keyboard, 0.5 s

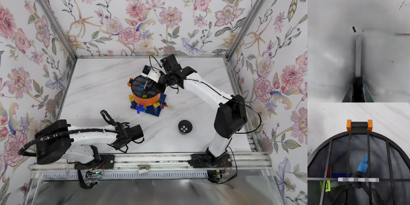R -15 701 501, -67 71 21, 31 1 95, 33. L -173 888 271, -18 95 26, 82 0 57, 12. Camera 903, 0 87 50, 100 0 0

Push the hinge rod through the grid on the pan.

R> x33 L> d15 r37 w20 k17 e13 l10 x12
